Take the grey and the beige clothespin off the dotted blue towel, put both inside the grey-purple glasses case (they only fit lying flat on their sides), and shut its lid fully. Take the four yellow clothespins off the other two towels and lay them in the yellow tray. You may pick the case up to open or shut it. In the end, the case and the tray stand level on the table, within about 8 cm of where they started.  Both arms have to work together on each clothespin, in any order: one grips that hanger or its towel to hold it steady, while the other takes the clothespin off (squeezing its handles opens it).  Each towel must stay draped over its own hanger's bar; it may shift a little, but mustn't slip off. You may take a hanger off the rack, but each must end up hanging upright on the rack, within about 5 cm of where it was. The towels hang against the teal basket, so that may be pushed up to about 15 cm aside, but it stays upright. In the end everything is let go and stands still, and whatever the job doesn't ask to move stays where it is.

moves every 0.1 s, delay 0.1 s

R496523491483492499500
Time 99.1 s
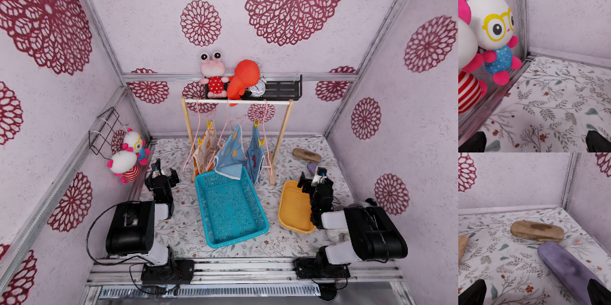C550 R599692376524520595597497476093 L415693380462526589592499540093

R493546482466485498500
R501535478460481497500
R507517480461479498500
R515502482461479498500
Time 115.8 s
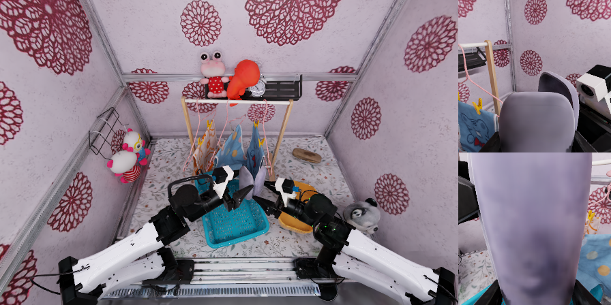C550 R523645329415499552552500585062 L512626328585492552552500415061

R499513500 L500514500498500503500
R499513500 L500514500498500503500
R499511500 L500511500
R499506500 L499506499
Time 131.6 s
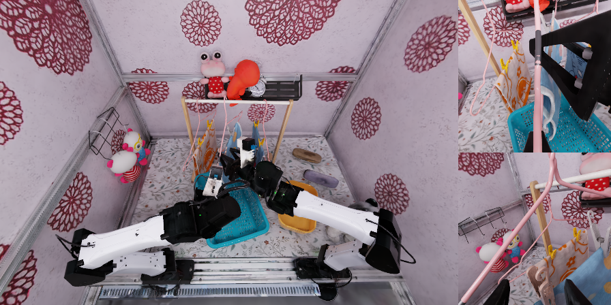C550 R493628358436500577575524562050 L486639336506530595598516489003

R485508520498499496500
R491507512499499497500
R496506506499498497500
R498505501499498498500
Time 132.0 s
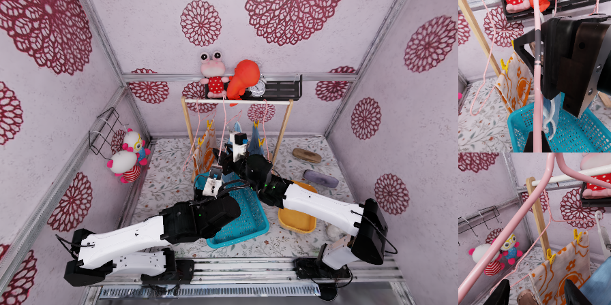C550 R490629363437501578576524561050 L486639336506529595598515489003

R499504500499498498500
R499504500
R499504500
R499504500
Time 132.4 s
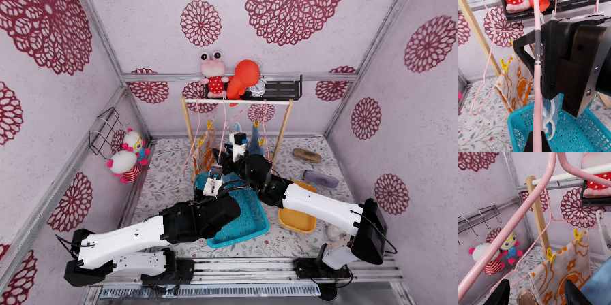C550 R490629363437502578576524561050 L486639336506529595598515489003

R500503500
hold
hold
hold
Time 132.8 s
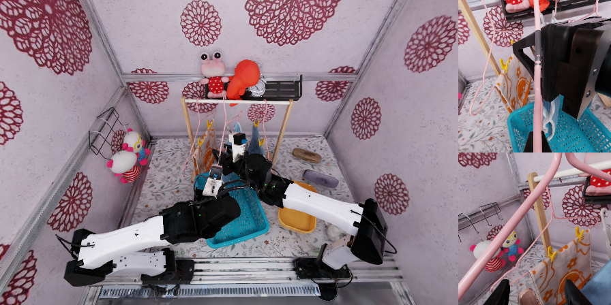C550 R489630363436503576575523562050 L486639336507530595598515489003

hold
hold
R507503505498507500495
R514506509495513501495
R516506507493518501493
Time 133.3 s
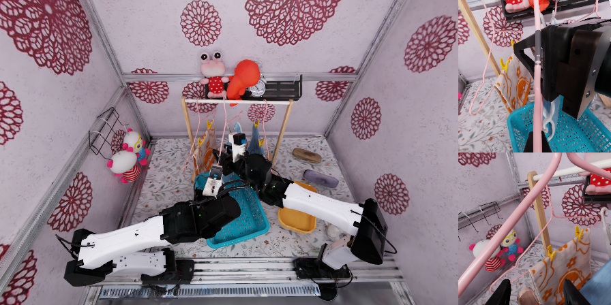C550 R490631364437504577576523561047 L486639336507530595598515489003

R516505504492520502495
R515503500491521503494
R515503500491522504500
R513503499492521504500
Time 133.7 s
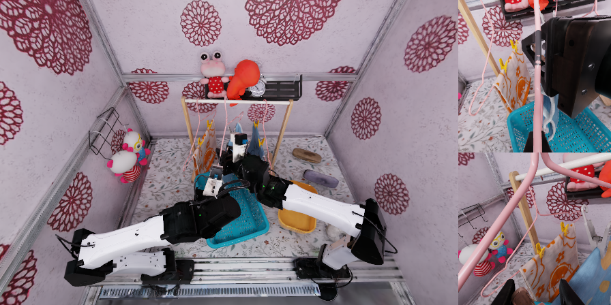C550 R492630364448508585583527548040 L487639336507530595598515488003

R512503498493519503500
R510503498494515503495
R509502498496512502495
R508502499497509502500
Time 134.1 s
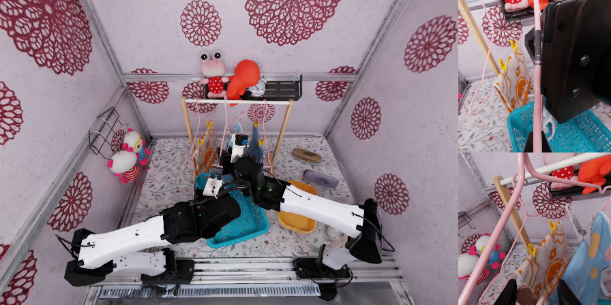C550 R494629362460512591588531535036 L487639336507530595598516488003

R506503500498507501500
R505504501498505501500
R505504502499505501500
R504503501499505501500
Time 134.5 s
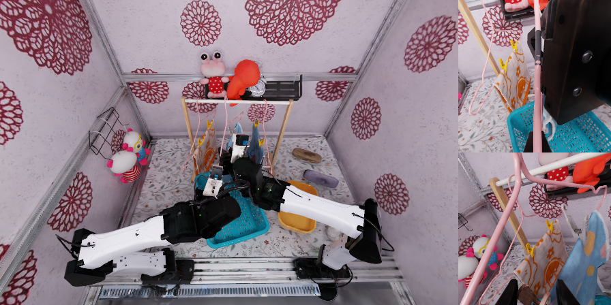C550 R494629362462513592589532532035 L487639336507530595598516488003

R504503501499504501500
R504503500499504501495
R504503499499503500495
R502503498500502499492
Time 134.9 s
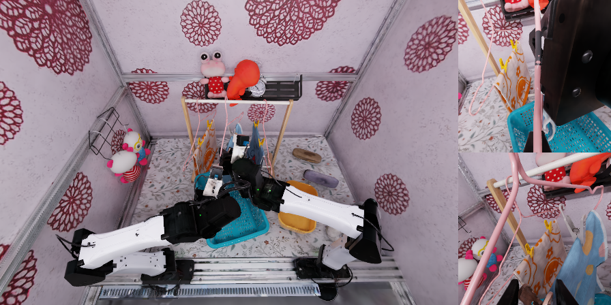C550 R495629361464512592589534530033 L487639336507530595598516488003

R502503497500501499492
R502503498500501499492 L499498500
R501503498500500499492 L499498500
R500503498499500499492 L499498500
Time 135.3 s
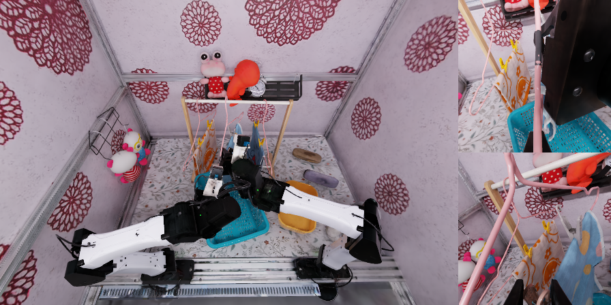C550 R495629361466512593590534528024 L487639336507530595598516488003

R500503498499499499492 L499498500
R499503498499499499492 L500498500
R498503497500498499492 L500498500
R498503498500498499492 L500498500
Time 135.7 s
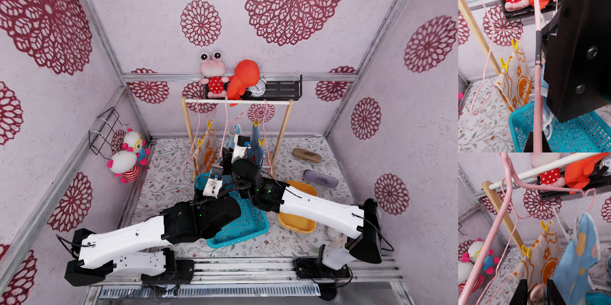C550 R496629362467512594590534527018 L486639336506530595598517488003

R499502498500499499495 L500498500
R499503498500499499495 L500498500
R499503498500499499506 L500498500
R499503498 L500498500
